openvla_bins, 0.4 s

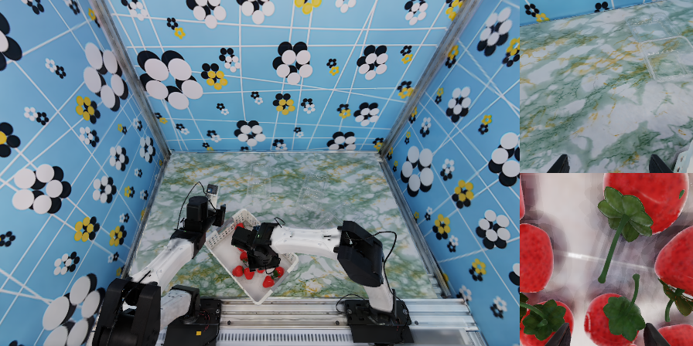R 8 332 817, -3 62 78, 98 -12 14, 52. L -166 126 873, 16 -29 94, 97 20 -11, 58. Camera 885, -1 -63 -77

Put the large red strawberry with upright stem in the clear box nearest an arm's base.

128 128 127 128 128 128 113 128 128 128 128 128 128 155
